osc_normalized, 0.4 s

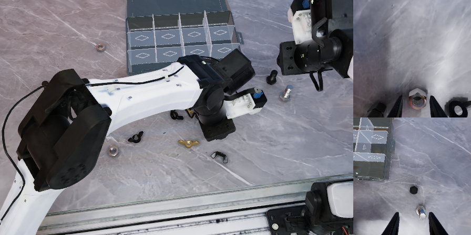R 327 -308 134, 58 -1 -82, 0 -100 0, 40. L 231 -142 24, 5 -28 -96, -99 -15 -1, 38. Camera -101 6 706, 48 -7 -87, -14 -99 0

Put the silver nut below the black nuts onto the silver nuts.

[0.000, 0.000, 0.000, 0.000, 0.000, 0.000, 0.15, 0.000, 0.001, -0.005, 0.000, 0.000, 0.000, 0.17]
